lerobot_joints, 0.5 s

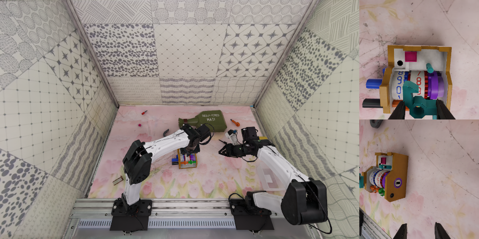R joints 5 71 47 -44 -35 6, 249 -184 126, 25 60 -76, 17 -80 -58, 31. L joints -54 110 95 -67 -14 -59, 265 9 124, 26 2 -97, 10 -100 0, 35. Camera -128 62 882, 63 0 -77, 0 -100 0
{"right_j1.pos": 5.4, "right_j2.pos": 71.0, "right_j3.pos": 46.9, "right_j4.pos": -44.3, "right_j5.pos": -34.9, "right_j6.pos": 6.4, "right_grip.pos": 34, "left_j1.pos": -54.2, "left_j2.pos": 109.9, "left_j3.pos": 94.7, "left_j4.pos": -66.6, "left_j5.pos": -14.2, "left_j6.pos": -58.9, "left_grip.pos": 38}

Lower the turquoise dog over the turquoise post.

{"right_j1.pos": 5.4, "right_j2.pos": 71.0, "right_j3.pos": 46.9, "right_j4.pos": -44.3, "right_j5.pos": -34.9, "right_j6.pos": 6.4, "right_grip.pos": 32, "left_j1.pos": -52.8, "left_j2.pos": 117.0, "left_j3.pos": 101.1, "left_j4.pos": -65.6, "left_j5.pos": -13.8, "left_j6.pos": -55.8, "left_grip.pos": 0}
